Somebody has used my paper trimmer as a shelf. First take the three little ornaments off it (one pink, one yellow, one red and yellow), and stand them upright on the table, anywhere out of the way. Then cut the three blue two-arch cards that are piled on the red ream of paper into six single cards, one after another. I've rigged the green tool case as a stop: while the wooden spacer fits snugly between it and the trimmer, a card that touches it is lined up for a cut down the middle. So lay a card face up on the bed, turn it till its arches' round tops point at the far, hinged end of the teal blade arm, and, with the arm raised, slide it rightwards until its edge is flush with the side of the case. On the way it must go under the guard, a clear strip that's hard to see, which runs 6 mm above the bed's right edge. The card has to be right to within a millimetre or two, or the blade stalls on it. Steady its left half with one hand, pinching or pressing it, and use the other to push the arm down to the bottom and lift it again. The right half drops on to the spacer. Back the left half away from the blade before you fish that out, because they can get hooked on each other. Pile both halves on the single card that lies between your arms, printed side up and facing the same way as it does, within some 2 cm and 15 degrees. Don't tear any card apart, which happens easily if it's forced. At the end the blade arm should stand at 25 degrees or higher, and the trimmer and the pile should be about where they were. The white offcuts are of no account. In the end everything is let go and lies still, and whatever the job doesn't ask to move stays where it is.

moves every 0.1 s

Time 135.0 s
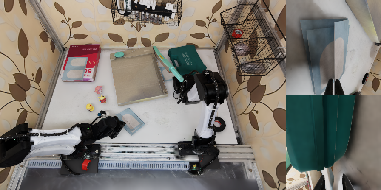C561 R544728407473547584515588455023 L468721327552569550551428548001

R500498506 L498515497499499499514
R500499506 L499508499499499499513
R500499505 L500503499500500499510
R500499503 L499503499
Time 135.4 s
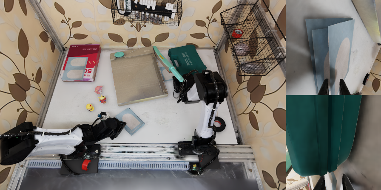C561 R544728408473546584515589456023 L469723327553569550549427548013

L498504499
L497505498
R500492501503500502477 L490502492495500506500
R500485502507500503477 L484498486491500510500
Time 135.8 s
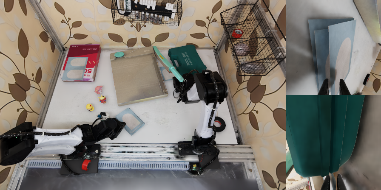C561 R544725409473543586514590459006 L467723326552570549550429549013

R500474500509500503492 L477487489489498512532
R501477492504499502500 L473479495489497512532
R505479477 L466483506491494510517
R507472469 L460490514493493510500
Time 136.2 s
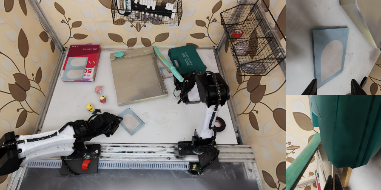C561 R544718408472537589512593465001 L461715329545575549549434557044

R507474473 L468498510495497509500
R507477470498499501499 L474496513498499505500
R509483465495499500499 L479492517501499502500
R510487460493499500499 L480489523503498499500
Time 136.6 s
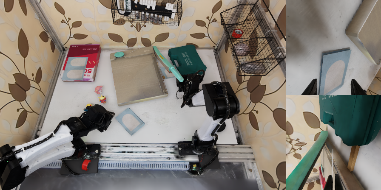C561 R546709399473536589512593466001 L451714335537578551545437563044

R510484459494499499499 L480488524505498499500
R509486457494498499499 L480485525506499498500
R508492457492498498499 L482484525508499497500
R495496458492495498499 L482483526509500496500
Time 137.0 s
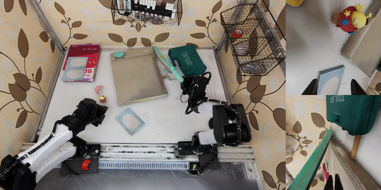C561 R549699389474535590511594466001 L441713343532575558538434565044

R482500460492492498499 L483482526510500496500
R474505459491491499499 L481483526510499497500
R467509460491490499499 L482485525510500497500
R467511463491491499499 L482487525509500497500
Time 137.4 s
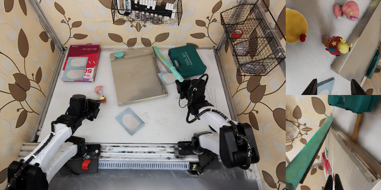C561 R539695379464538585515593465001 L433710351529569566530428563044

R468513466491493498499 L480487526510499497500
R481514475492496498499 L489488519509501498500
R482511475493497498499 L489488520510501498500
R480508475494497498499 L487488523511500498500
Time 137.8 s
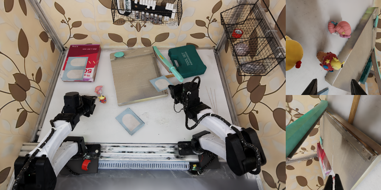C561 R529696372458543580519590462001 L426708358527565571525424560044

R471505470495494498499 L479491527510498498500
R481504478496497499499 L485493521509500499500
R483501480496498499499 L487492521510500499500
R481497479496498499499 L485489524512499499500
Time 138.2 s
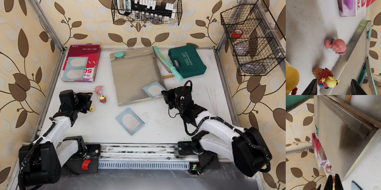C561 R520698363452547574524588459001 L419709364523561576520421558044

R472493474497495499499 L480492528512498498500
R481491483498497500499 L484493522510499499500
R483491484498498500499 L484491523512499499500
R481492481498498499499 L483489525514499499500
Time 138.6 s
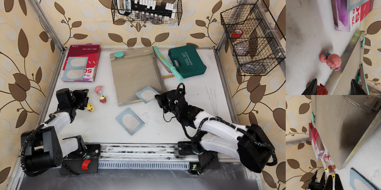C561 R510696356447549569528587459001 L413710370520556580515417554044

R473492474497495499499 L477493528514497499500
R481494482497497499499 L483492522512498499500
R484497484497498498499 L483489522514498499500
R482498481497498498499 L480488524515497499500
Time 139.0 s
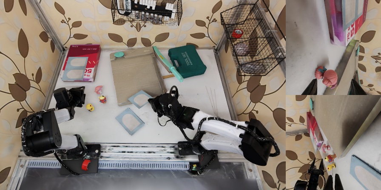C561 R501694349442551563532586460001 L406712376516550585511413549044

R473497473497495498499 L474493525515496498500
R481497481497497499499 L481492520512497499500
R483501484497499498499 L480487522515497499500
R482507484496499497499 L478483524517497500500
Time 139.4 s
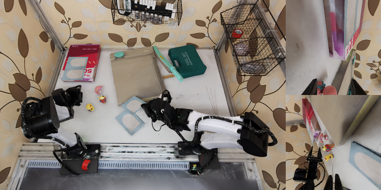C561 R492695341438554557536584460001 L399715381511544589506410544044

R477509480496497497499 L474488524516496499500
R481507484497498498499 L476485523515497500500
R490507493498500499499 L479481522516498501500
R495506498 L482481520516498501500
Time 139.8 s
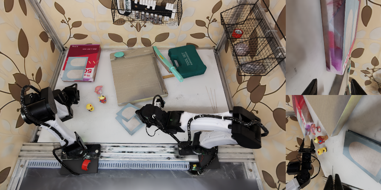C561 R486699336438559552541581458001 L392717385506537593502407537044

R498506501 L484485516514499500500
R498505501 L487487514512499500500
R500506500 L488485513511500501500
R502509500 L490486512510500501500
